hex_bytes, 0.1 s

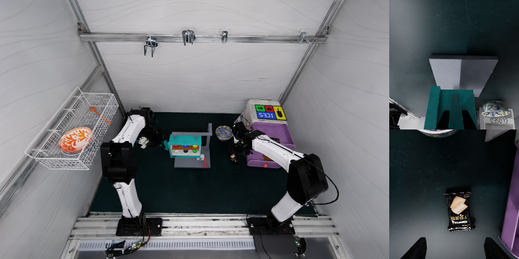R 241 758 477, 0 94 34, 100 -1 2, 61. L -164 721 487, 42 91 -2, 0 2 100, 10. Camera 865, 1 76 64, 100 -1 0

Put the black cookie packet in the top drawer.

8137FF82780B8057E74E1800800800800800800FFF
